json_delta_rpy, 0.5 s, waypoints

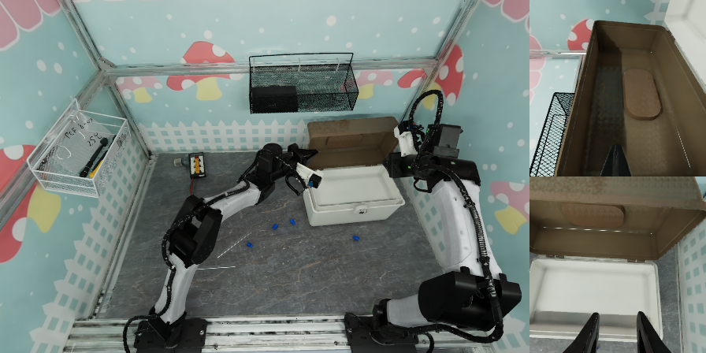R 395 -352 314, 73 7 -68, 10 -99 0, 29. L 481 -139 267, 52 -86 -3, -2 2 -100, 0. Camera -108 29 884, 62 0 -78, -1 -100 -1

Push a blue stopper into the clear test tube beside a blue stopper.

{"right": {"position": {"x": 2.3, "y": 39.1, "z": 1.1}, "rotation": {"roll": 6.0, "pitch": 7.7, "yaw": -2.4}}, "left": {"position": {"x": -15.5, "y": 52.4, "z": -11.1}, "rotation": {"roll": 0.1, "pitch": 3.3, "yaw": 1.5}, "grip": 0.36}}
